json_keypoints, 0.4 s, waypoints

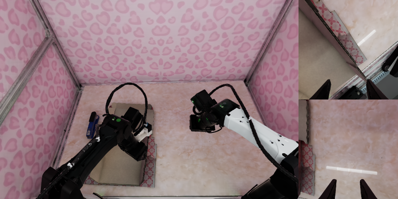R 313 -124 168, 30 17 -94, 0 -98 -17, 35. L 204 140 154, -5 -26 -97, -63 -74 23, 55. Camera -100 65 897, 63 2 -78, -3 -100 -5
{"right": {"points": [276.6, -143.7, 281.1, 312.6, -96.8, 173.2, 312.6, -150.7, 163.7]}, "left": {"points": [210.2, 170.4, 269.7, 180.2, 111.8, 162.6, 227.4, 167.6, 145.2]}}

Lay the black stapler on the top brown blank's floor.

{"right": {"points": [270.0, -203.4, 278.1, 303.1, -159.3, 167.9, 305.0, -215.0, 160.5]}, "left": {"points": [177.5, 116.6, 264.0, 144.7, 69.5, 151.9, 200.6, 120.0, 140.2]}}
